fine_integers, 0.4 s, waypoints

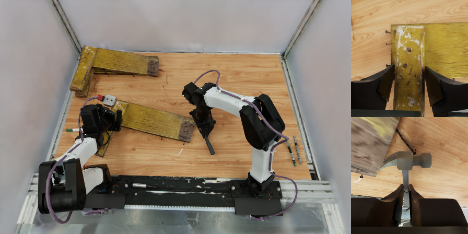R 226 -105 42, -5 -4 -100, 35 -94 2, 10. L 290 302 56, 83 -18 -53, -26 -96 -6, 58. Camera -179 6 934, 48 2 -88, 3 -100 -1
22607,-10486,4190,30648,5500,-907,992,29010,30214,5583,26589,-3959,14867,5771

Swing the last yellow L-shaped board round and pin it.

13002,-4104,4506,30475,-6507,-443,0,27094,31122,3459,27522,-3860,13833,1699
